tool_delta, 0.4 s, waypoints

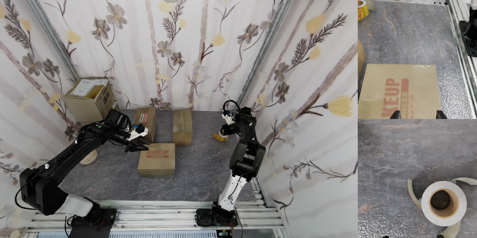R 324 745 571, -25 86 44, 94 10 33, 39. L -139 620 371, 86 51 -6, 0 -10 -99, 31. Camera 883, 2 75 67, 100 -3 0

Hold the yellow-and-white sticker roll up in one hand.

R490537511492488500501 L526510508492502500499
